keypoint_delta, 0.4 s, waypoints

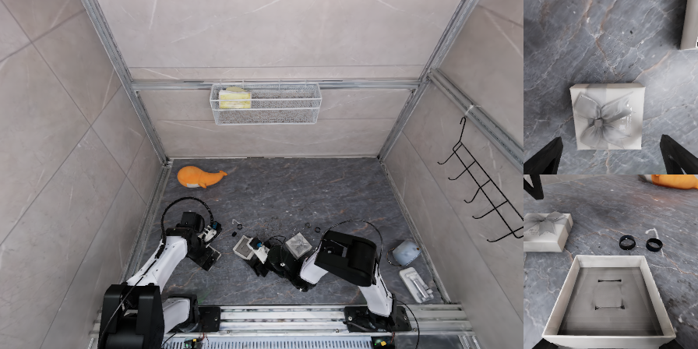R -40 889 344, -73 46 50, 57 0 82, 69. L -215 849 322, 10 98 16, 83 0 -56, 89. Camera 901, 0 76 64, 100 0 0

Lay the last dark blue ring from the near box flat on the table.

R499496501499494505494495498 L545496552492500504512501494
